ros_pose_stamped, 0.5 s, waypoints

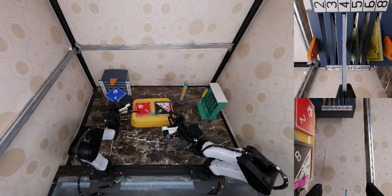R 287 -95 203, 84 54 0, 0 1 100, 55. L 416 282 185, 99 16 0, 0 0 -100, 5. Camera -123 54 879, 64 0 -77, -1 -100 -1
right_pose: {position: {x: 0.2871, y: -0.0950, z: 0.2031}, orientation: {x: 0.338, y: 0.621, z: 0.619, w: 0.342}}
right_gripper: {position: 0.0550}
left_pose: {position: {x: 0.4164, y: 0.2823, z: 0.1848}, orientation: {x: -0.537, y: 0.459, z: -0.458, w: 0.540}}
left_gripper: {position: 0.0050}

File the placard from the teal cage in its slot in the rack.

right_pose: {position: {x: 0.2870, y: -0.0950, z: 0.2032}, orientation: {x: 0.337, y: 0.621, z: 0.619, w: 0.343}}
right_gripper: {position: 0.0560}
left_pose: {position: {x: 0.4165, y: 0.2771, z: 0.1847}, orientation: {x: -0.529, y: 0.468, z: -0.467, w: 0.532}}
left_gripper: {position: 0.0000}
